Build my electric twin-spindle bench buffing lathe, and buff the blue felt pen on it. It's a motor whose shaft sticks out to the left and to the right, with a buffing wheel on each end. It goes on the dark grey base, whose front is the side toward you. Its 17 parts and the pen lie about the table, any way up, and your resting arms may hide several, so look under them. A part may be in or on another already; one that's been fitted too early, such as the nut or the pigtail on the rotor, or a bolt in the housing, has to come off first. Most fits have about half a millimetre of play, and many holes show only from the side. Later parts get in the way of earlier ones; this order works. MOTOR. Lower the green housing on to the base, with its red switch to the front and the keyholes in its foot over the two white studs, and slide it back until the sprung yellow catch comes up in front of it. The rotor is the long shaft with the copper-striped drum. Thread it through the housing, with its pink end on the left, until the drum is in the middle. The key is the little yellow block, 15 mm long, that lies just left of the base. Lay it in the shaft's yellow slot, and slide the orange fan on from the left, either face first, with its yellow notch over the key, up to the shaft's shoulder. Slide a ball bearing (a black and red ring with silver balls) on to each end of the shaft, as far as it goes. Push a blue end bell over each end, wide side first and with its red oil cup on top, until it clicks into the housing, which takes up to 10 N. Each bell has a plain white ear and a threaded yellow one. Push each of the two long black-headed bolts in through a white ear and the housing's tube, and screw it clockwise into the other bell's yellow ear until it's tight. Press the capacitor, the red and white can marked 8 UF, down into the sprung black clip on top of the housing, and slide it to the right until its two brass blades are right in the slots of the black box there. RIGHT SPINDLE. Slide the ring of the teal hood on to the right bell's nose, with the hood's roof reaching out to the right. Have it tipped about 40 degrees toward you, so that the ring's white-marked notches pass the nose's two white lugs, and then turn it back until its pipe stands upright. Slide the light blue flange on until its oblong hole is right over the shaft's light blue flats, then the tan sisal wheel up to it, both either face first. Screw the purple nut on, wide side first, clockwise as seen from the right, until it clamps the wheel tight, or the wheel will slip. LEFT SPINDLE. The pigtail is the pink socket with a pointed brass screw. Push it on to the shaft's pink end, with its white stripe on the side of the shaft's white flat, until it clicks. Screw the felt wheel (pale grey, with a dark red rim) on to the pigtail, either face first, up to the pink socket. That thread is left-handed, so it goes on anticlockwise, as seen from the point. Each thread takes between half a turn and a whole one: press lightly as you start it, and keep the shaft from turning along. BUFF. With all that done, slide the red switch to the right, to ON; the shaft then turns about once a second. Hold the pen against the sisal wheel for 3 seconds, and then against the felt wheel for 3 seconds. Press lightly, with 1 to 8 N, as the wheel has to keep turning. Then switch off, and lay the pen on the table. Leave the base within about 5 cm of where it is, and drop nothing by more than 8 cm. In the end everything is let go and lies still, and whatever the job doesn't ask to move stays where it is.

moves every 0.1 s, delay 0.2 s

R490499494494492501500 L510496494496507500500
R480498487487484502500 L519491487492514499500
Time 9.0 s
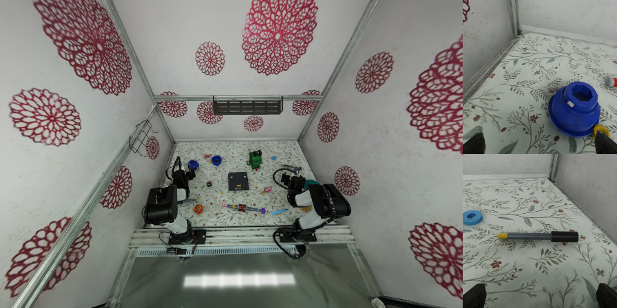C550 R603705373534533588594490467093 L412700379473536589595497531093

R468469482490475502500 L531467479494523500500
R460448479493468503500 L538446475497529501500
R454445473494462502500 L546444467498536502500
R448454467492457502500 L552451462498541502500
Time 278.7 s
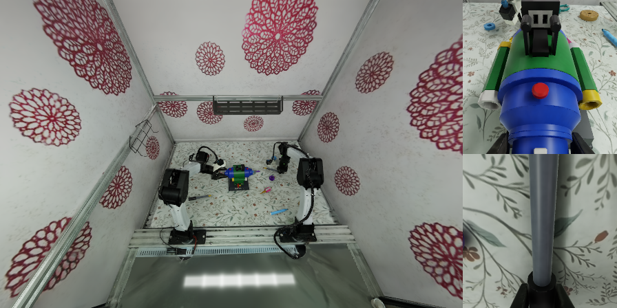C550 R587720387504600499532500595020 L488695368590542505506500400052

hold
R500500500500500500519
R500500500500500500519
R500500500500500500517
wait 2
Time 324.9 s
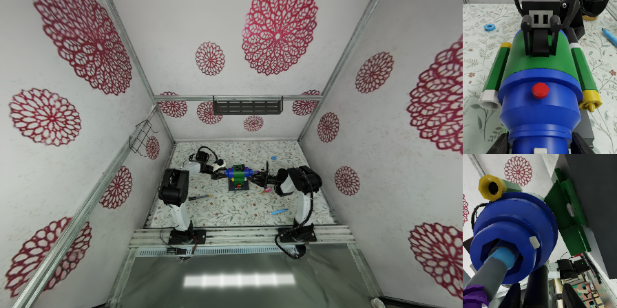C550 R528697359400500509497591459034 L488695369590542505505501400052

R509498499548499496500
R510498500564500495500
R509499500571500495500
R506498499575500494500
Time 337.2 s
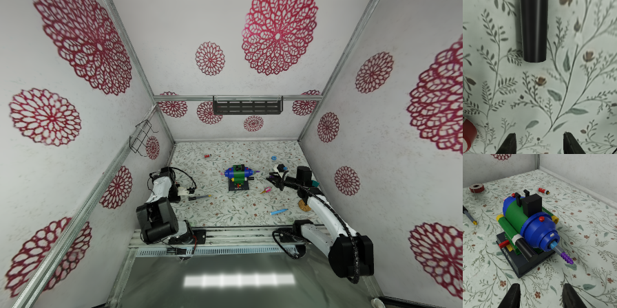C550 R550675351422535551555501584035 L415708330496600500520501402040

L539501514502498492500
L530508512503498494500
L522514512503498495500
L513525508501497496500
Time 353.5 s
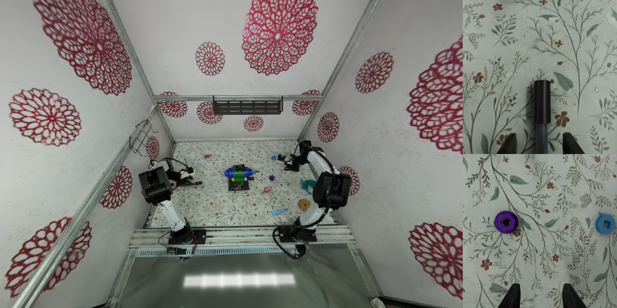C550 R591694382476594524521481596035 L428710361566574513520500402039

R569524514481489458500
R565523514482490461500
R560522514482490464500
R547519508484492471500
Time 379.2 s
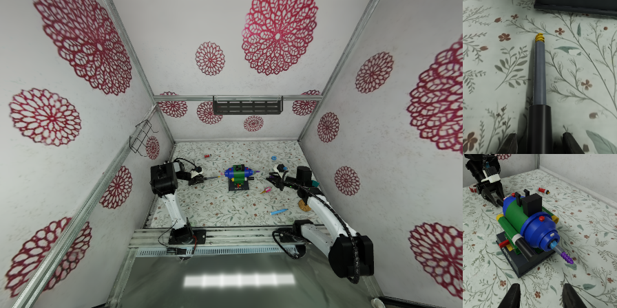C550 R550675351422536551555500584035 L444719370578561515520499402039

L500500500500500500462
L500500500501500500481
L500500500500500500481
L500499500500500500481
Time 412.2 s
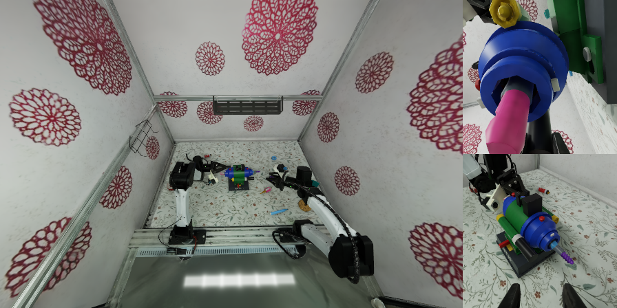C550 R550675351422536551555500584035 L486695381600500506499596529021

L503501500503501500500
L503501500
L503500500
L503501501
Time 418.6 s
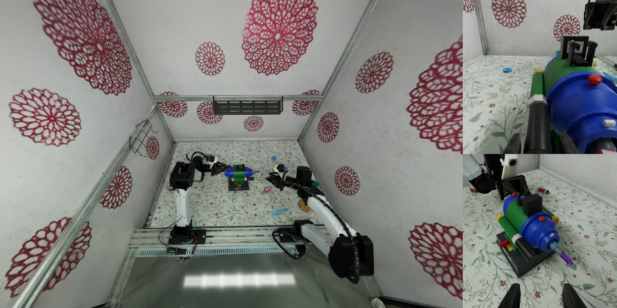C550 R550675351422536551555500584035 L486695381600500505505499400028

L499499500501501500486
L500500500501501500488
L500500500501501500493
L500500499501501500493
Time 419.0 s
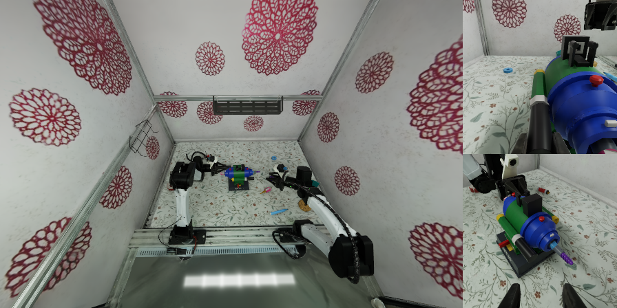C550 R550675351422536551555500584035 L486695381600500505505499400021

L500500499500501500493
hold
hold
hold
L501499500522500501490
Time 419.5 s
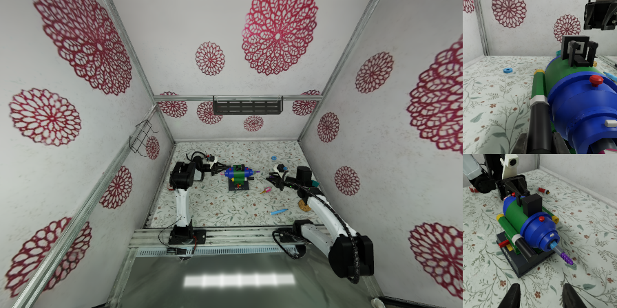C550 R550675351422536551555500584035 L486695381600500505505499400021

L502499500544500501490
L502499500562500502490
L502499500572500502490
L502499500578499503490
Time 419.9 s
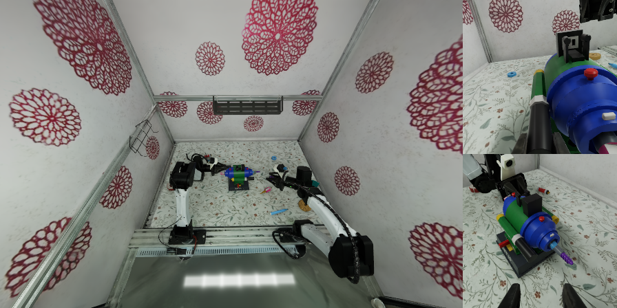C550 R550675351422536551555500584035 L486695381600500505505527404021

L502499500580499503490
L502500500558499502490
L502500500536500501490
L502500500518500500490
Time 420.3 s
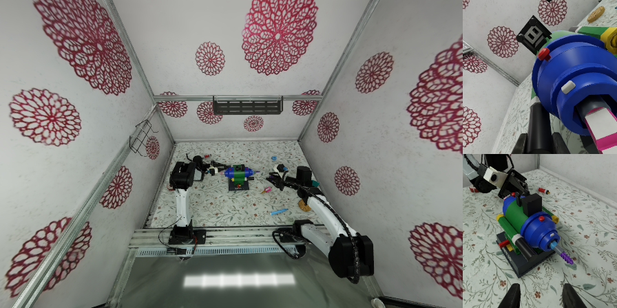C550 R550675351422536551555500584035 L486695381600500505503584445021

L502499500509500500490
L502499500505500500490
L502500500504500500490
hold
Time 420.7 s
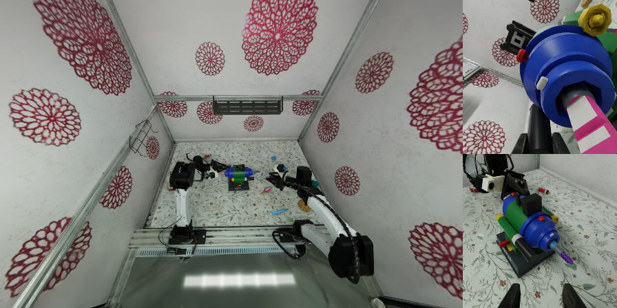C550 R550675351422536551555500584035 L486695381600500505502591458021

hold
hold
hold
L501500500515500500490
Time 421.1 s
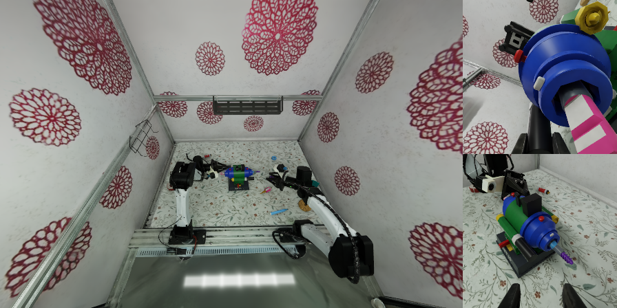C550 R550675351422536551555500584035 L486695381600500505502591459021

L501500500530499501490
L501500500542499501490
L501500500548499502490
L500500500551499502490
L500500500551499502490
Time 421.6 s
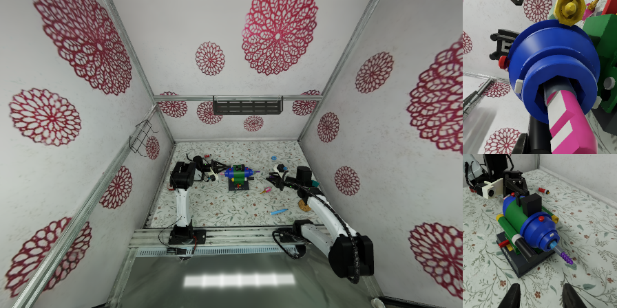C550 R550675351422536551555500584035 L487695381600499505501599490021

L500500500536499501490
L500500500522500501490
L500500500511500501490
L500500500506500500490
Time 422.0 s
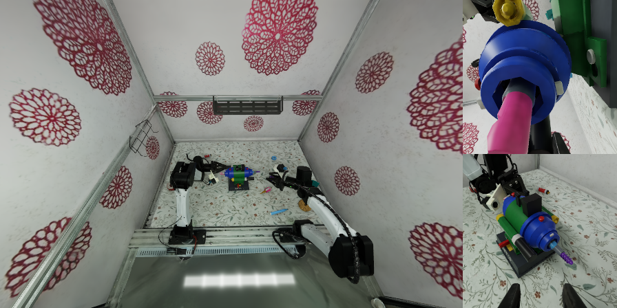C550 R550675351422536551555500584035 L487695381600499505499596529021

hold
hold
hold
L500500500500500500516
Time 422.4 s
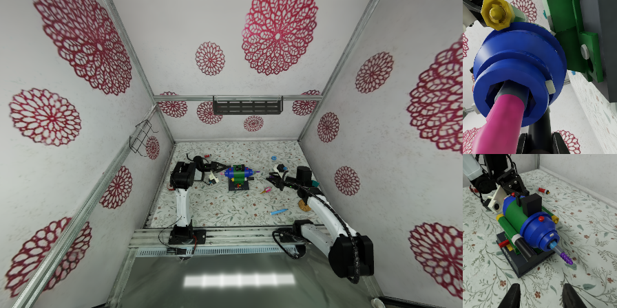C550 R550675351422536551555500584035 L487695381600499505499594534021

L500500500500500500516
L500501500499500500511
L498505500495499501500
L497507500494499501500
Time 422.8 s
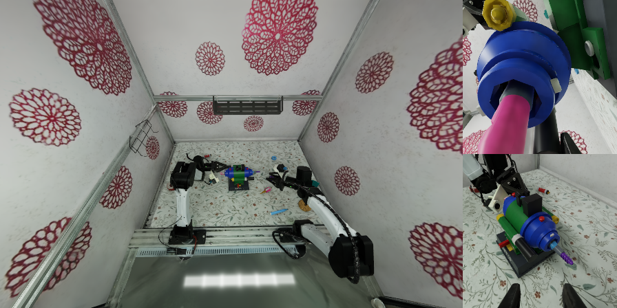C550 R550675351422536551555500584035 L487693381600499504500592539035

L497506500494499501500
L498504500494499500500
L499503499496499500500
L495502499489499500500
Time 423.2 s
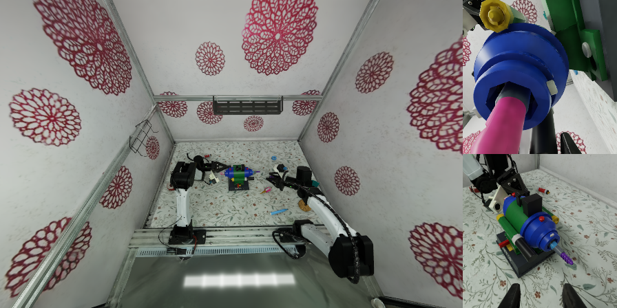C550 R550675351422536551555500584035 L487694381600499504499593537035

L492502499482499500500
L490501499462500499500
L489499500445500498500
L492498499432501497500
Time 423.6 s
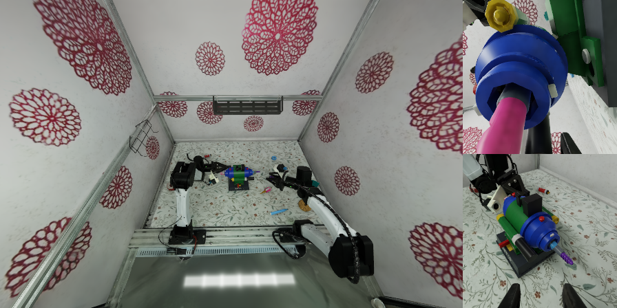C550 R550675351422536551555500584035 L486695381600500505499597522035

L496498498426501497500
L500498498424501497500
L503499498422501497500
L507499499437501498500
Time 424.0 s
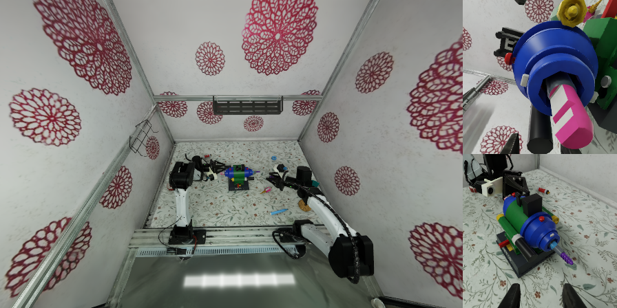C550 R550675351422536551555500584035 L485695381600500505502590457035

L509499499452500498500
L508499500472500499500
L505498501484499499500
L502498502493499500500
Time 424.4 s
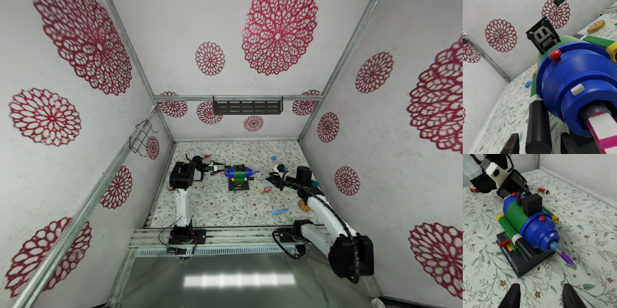C550 R550675351422536551555500584035 L486695381600500504503555417035

L501498502497498500500
L501498502
L501497502
L501497502
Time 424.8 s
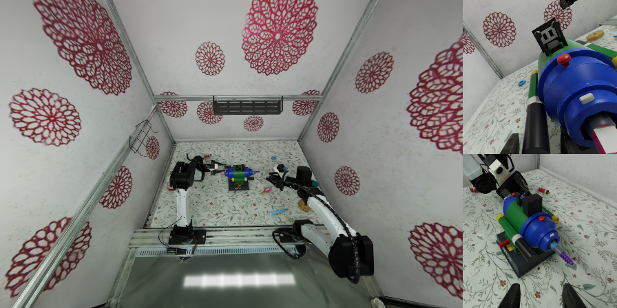C550 R550675351422536551555500584035 L487696381600500504503549413035

L501497501
L501498500
hold
hold
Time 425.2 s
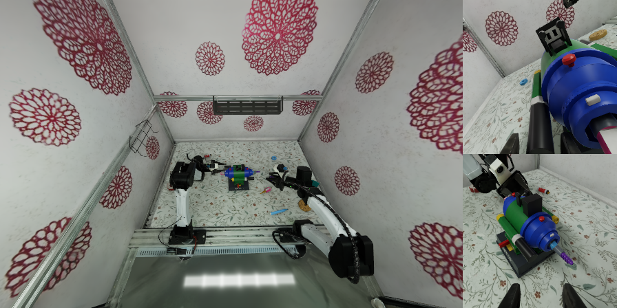C550 R550675351422536551555500584035 L487695381600500505505549413035

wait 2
L500500500501500500493
L500500500501500500493
L500500500501500500486
L500500500501500500486
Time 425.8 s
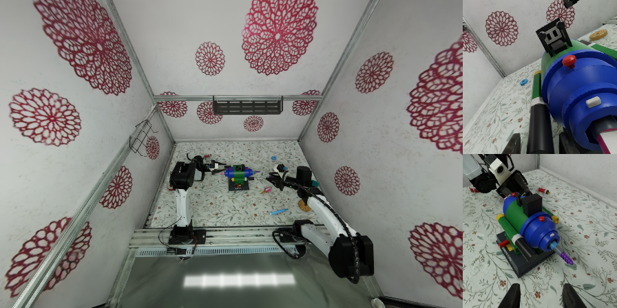C550 R550675351422536551555500584035 L487695381600500505505549413029

L500500500501500500486
L500500500501500500488
L500500500501500500493
L500500500501500500493
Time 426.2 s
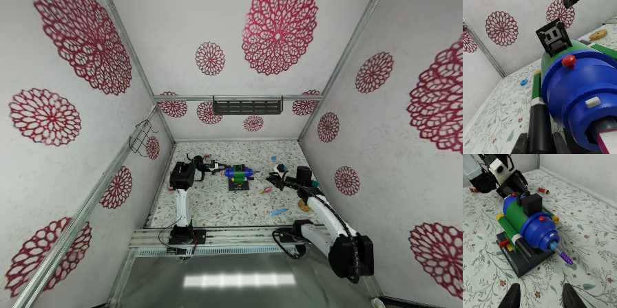C550 R550675351422536551555500584035 L487695381600500505505549413021

L500500500501500500493
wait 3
L500500500516500500490
L500500500532500501490
L500500500552500502490
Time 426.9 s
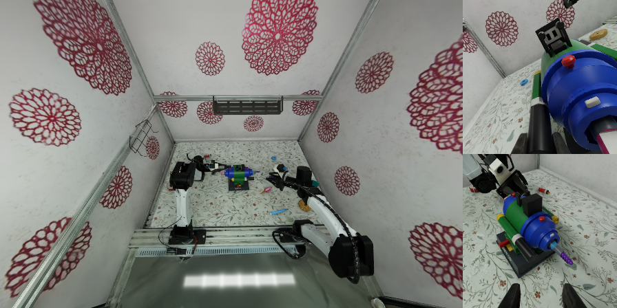C550 R550675351422536551555500584035 L487695381600500505505551414021

L501500500566500502490
L501500500575500503490
L501499500582500503490
L501500500584500503490
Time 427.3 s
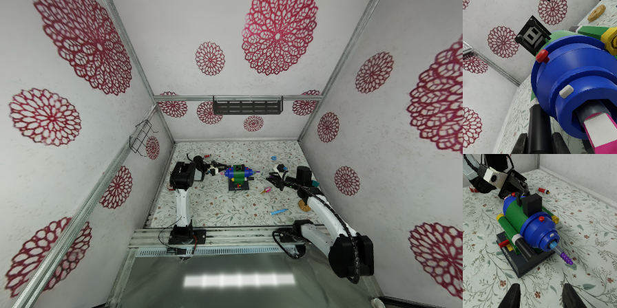C550 R550675351422536551555500584035 L487695381600500506503584446021

L501500500583500503490
L501500500565500502490
L501500500545501501490
L501500499527501501490
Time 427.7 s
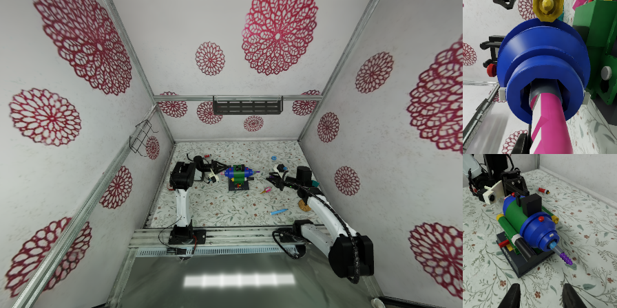C550 R550675351422536551555500584035 L487695381600500507499599511021

L501500499519501501490
L501500499516501500490
L501500499513502500490
L501500499511502500490
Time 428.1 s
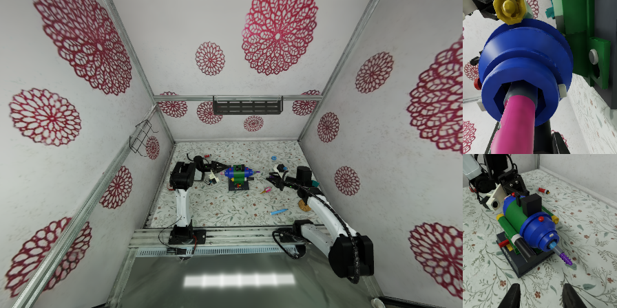C550 R550675351422536551555500584035 L487695381600500507498597524021

L501500499510501500490
L501500499509501500490
L501500499507501500490
L500500499505501500490
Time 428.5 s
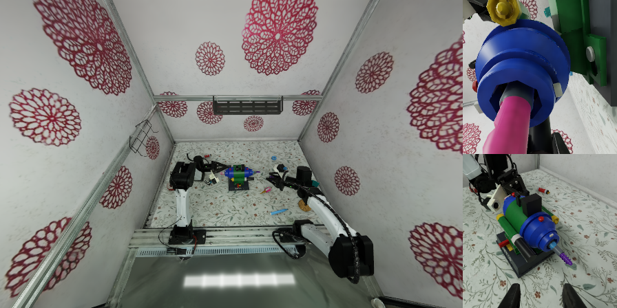C550 R550675351422536551555500584035 L487694381600500507498596529021

L501500499503502500490
hold
hold
hold
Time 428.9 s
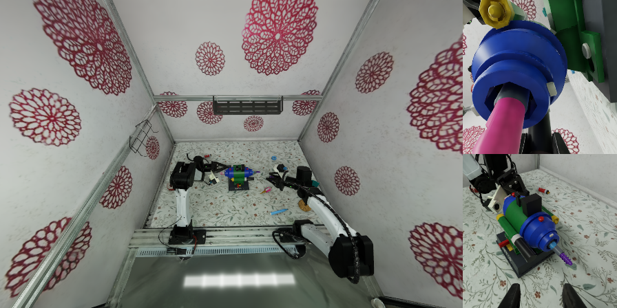C550 R550675351422536551555500584035 L487694381600500507498594534021

hold
hold
hold
hold
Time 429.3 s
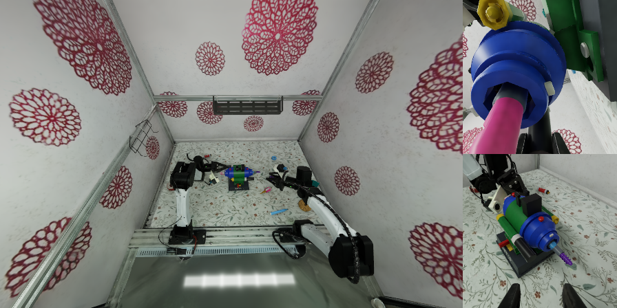C550 R550675351422536551555500584035 L487694381600499506498594535021

L500500499498500500516
L500500499498500500516
L500501500495500500512
L498504503488497500500
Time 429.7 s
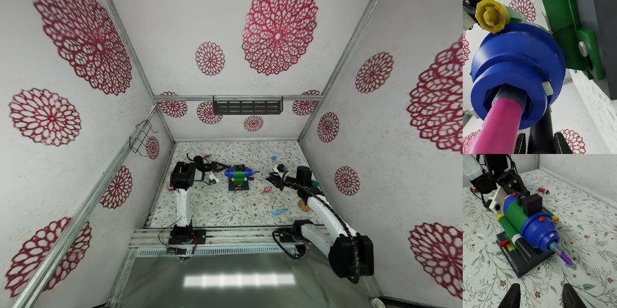C550 R550675351422536551555500584035 L488693380600499503500590544035

L497505504488497500500
L497504504488497500500
L497504504492497500500
L498504503496497500500
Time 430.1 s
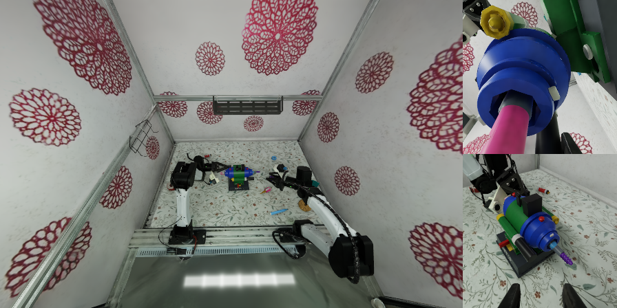C550 R550675351422536551555500584035 L488693380600499502500591540036

L497505501500498501500
L495505500504500501500
L483506501502498501500
L471504504500496500500
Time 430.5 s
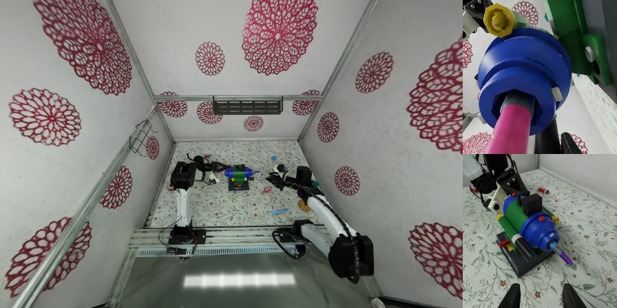C550 R550675351422536551555500584035 L488694380600499503500592538036

L465505508493493501500
L466507509487492501500
L472509511478489501500
L476507514472487501500
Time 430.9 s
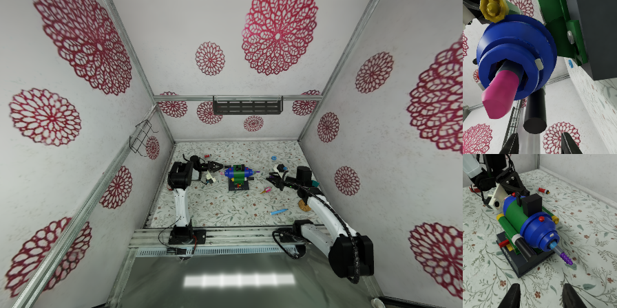C550 R550675351422536551555500584035 L478697384599500511496594533036

L475505519468484502500
L472506522464482503500
L470505526462481504500
L469505527461481504500
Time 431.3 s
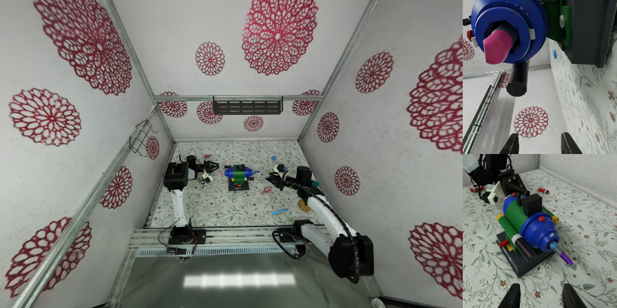C550 R550675351422536551555500584035 L471700389597506523493600503036

L470506525460480504500
L470508522459480504500
L470508520459480504500
L469507520460480503500
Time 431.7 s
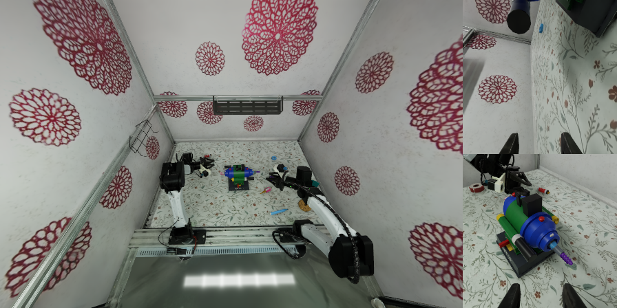C550 R550675351422536551555500584035 L461703398591521536493593464036

L469507518460480503500
L469511516458480503500
L470517515457480502500
L470523513455480502500
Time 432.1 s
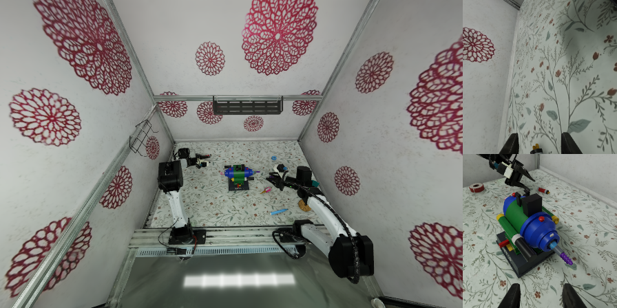C550 R550675351422536551555500584035 L452702406582538543500575434036

L470527509453480501500
L470524507453480501500
L471519506456481501500
L473516506459482501500
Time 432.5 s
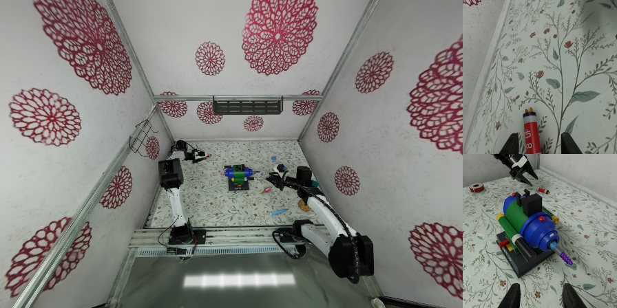C550 R550675351422536551555500584035 L443706415573556540515545412036

L477514506467486501500
L481513505474489501500
L489512495481493500500
L495510488486497499500
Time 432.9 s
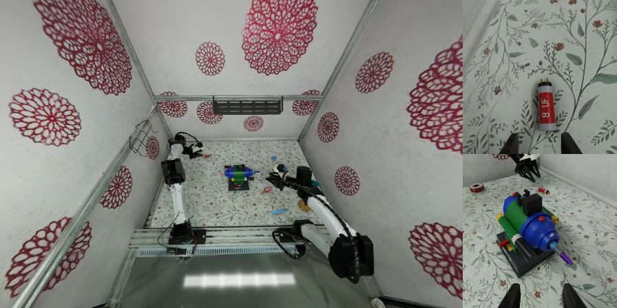C550 R550675351422536551555500584035 L435707424565567535529521406036

L498508484490499499500
L498504491495500499500
L498503494497500499500
L498503494
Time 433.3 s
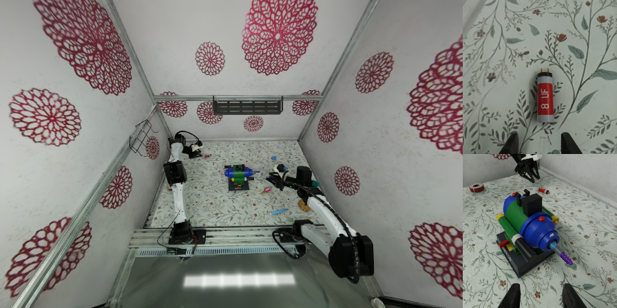C550 R550675351422536551555500584035 L435709422564570530532511406036

L498503496
L498502497
L500501498
hold
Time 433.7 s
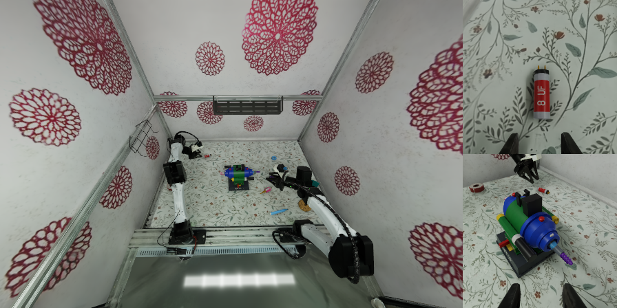C550 R550675351422536551555500584035 L434710421565571529533509406036

hold
hold
L501498501
L501498501
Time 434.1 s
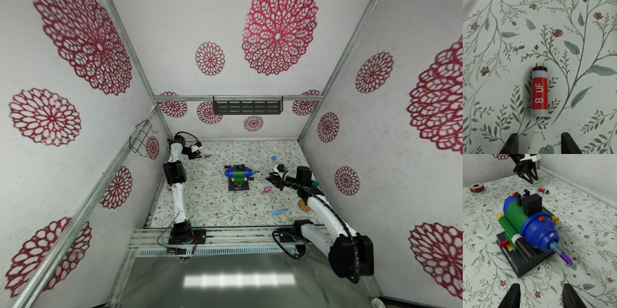C550 R550675351422536551555500584035 L434710421565571528532508406036

L501498501
L501498501
L501498501
L501498501
L503499503502499508500
L506499504503497517500
L509500505504496519500
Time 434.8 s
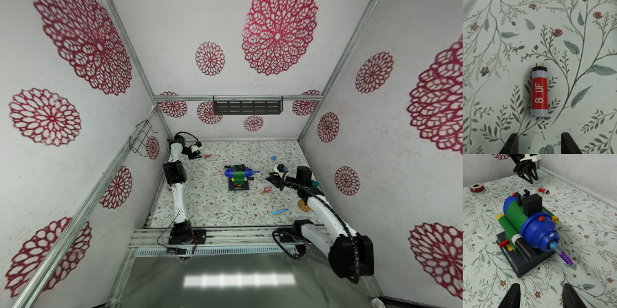C550 R550675351422536551555500584035 L434711420565571528532508406036

L513488512508497518500
L513488521511498513500
L510499523509497509500
L507507518506497506500
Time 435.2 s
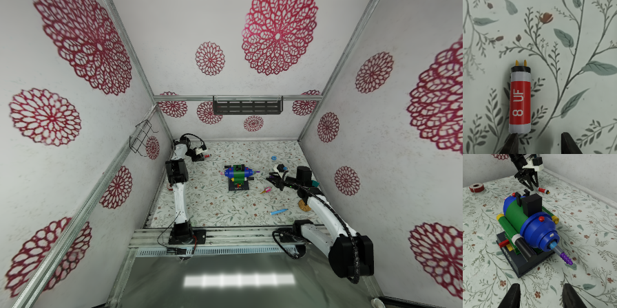C550 R550675351422536551555500584035 L440716419555579526529511405036

L504511514504497504500
L500510510502497503500
L499509507501497503500
L499509505500498503500
